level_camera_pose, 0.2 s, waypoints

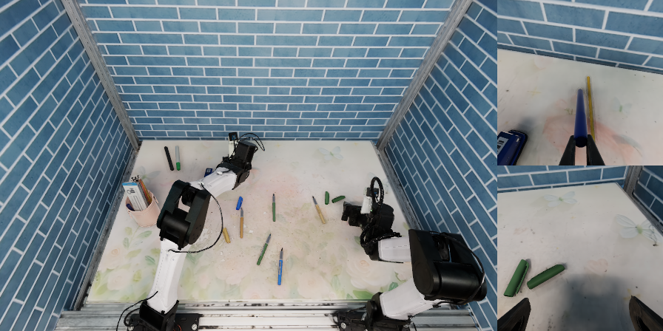R 421 827 497, 11 46 88, 99 1 -13, 92. L -44 780 691, -15 54 83, 98 -4 20, 10. Camera 888, 1 77 64, 100 -1 0
R605707374511546588599501487092 L489695423485554583598496520010

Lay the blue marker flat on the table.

L489709418485563576598498521003
